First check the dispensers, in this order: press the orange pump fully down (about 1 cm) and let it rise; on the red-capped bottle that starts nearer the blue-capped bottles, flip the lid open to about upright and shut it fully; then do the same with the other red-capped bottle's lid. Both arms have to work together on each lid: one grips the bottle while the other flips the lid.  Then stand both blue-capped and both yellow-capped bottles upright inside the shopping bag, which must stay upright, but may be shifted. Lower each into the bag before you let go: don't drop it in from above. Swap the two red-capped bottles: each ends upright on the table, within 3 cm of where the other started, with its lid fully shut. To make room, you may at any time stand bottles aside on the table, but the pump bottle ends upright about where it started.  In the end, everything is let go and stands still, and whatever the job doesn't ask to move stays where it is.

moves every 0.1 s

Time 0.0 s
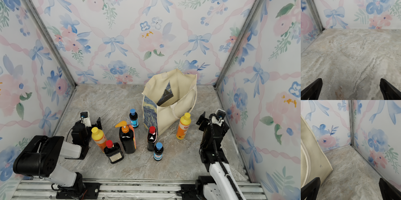C550 R582662356542516589590506457092 L408696373489529595599503511093

L501496503497505497500
L502491505495509495500
L506484509493512493500
L513478512492515492500
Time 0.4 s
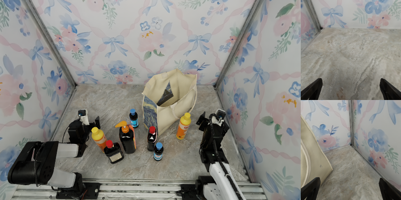C550 R582662356542516589590506457092 L408692374495533594600500506093

L521483510488516492495
L523490506485515493495
L526492502483514494480
L527491500483512495482
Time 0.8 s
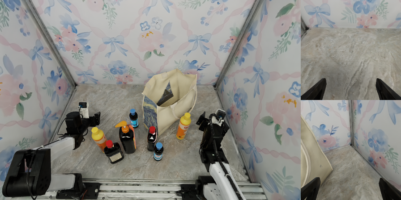C550 R582662356542516589590506457092 L413686378508542590600494494076

L530486497483511496473
L532482495483511496482
L532480492483510497474
L531479489483510498482
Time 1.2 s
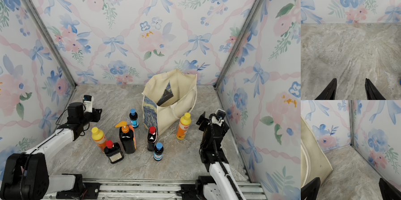C550 R582662356542516589590506457092 L422680379518554582598491484041

L531478484483509500473
L531477481483509501482
L529476479484508502478
L526476478484507502486
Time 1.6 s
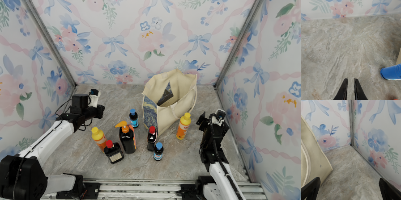C550 R582662356542516589590506457092 L432671376526564572596489475007

L523478477485506503489
L522481476485506504500
L521484476485506505500
L520485475485505506500
